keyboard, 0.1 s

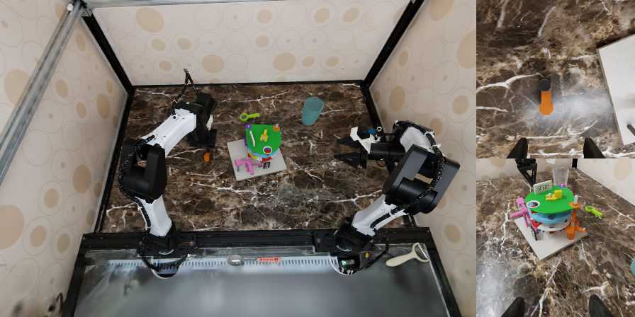R 330 743 429, -87 38 32, 34 0 94, 58. L -137 822 495, 6 99 13, 99 -4 -15, 48. Camera 923, -2 88 47, 100 2 0

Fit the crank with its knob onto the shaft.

L> f1
